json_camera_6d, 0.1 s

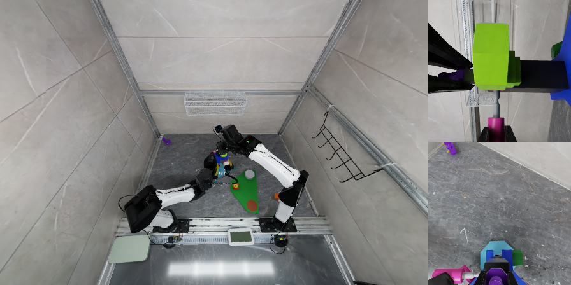R 34 19 771, -40 2 92, 82 -43 37, 19. L -10 73 777, 16 -76 63, -1 64 77, 13. Camera 910, 0 -65 -76
{"right": {"position": [0.034, 0.019, 0.771], "rotation": [-0.403, -0.902, -0.155, 0.822, -0.432, 0.371], "gripper": 0.019}, "left": {"position": [-0.010, 0.073, 0.777], "rotation": [0.987, 0.133, -0.092, -0.013, 0.635, 0.772], "gripper": 0.013}}

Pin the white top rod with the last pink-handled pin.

{"right": {"position": [0.034, 0.015, 0.763], "rotation": [-0.399, -0.900, -0.174, 0.818, -0.436, 0.375], "gripper": 0.000}, "left": {"position": [-0.009, 0.073, 0.777], "rotation": [0.987, 0.133, -0.092, -0.014, 0.635, 0.772], "gripper": 0.000}}
